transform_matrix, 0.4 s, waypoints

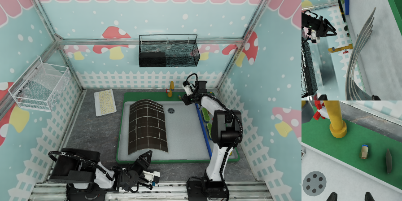R 526 -238 126, 61 31 -73, 46 -89 1, 32. L 139 -1 107, 82 -54 -18, -2 28 -96, 46. Camera -126 -7 878, 64 0 -77, 2 -100 2
right matrix: 0.643 0.463 0.610 0.526 0.344 -0.886 0.310 -0.238 0.684 0.010 -0.729 0.126; gripper: 0.032
left matrix: -0.573 -0.020 0.819 0.139 -0.789 0.284 -0.545 -0.001 -0.222 -0.959 -0.178 0.107; gripper: 0.046

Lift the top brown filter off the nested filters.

right matrix: 0.544 0.643 0.539 0.455 0.458 -0.766 0.451 -0.238 0.703 0.002 -0.711 0.178
left matrix: -0.574 -0.018 0.818 0.163 -0.797 0.241 -0.554 -0.014 -0.187 -0.970 -0.153 0.111
